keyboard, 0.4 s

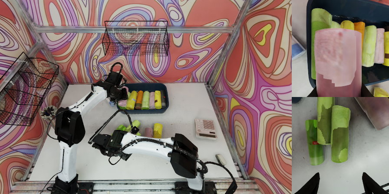R -120 763 296, -1 92 40, 76 27 -59, 70. L -144 749 610, 25 87 43, 96 -28 1, 41. Camera 885, 0 77 63, 100 0 0

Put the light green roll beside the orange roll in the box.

R> a5 f14 w17 j2 L> a1 f2 j1 x41
